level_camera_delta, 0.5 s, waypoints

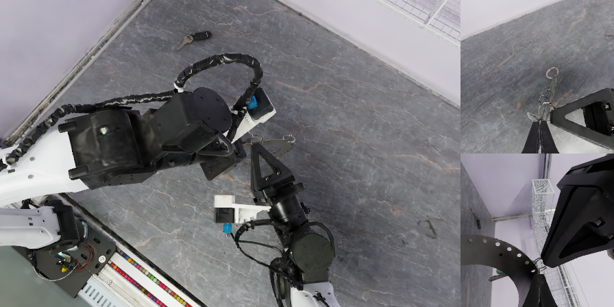R 48 569 165, -41 -19 89, 16 -98 -14, 2. L 21 544 181, 63 71 31, 44 1 -90, 1. Camera 769, 0 96 27, 100 0 0

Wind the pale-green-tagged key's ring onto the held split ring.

R497530502489498499498 L507479501517500466499
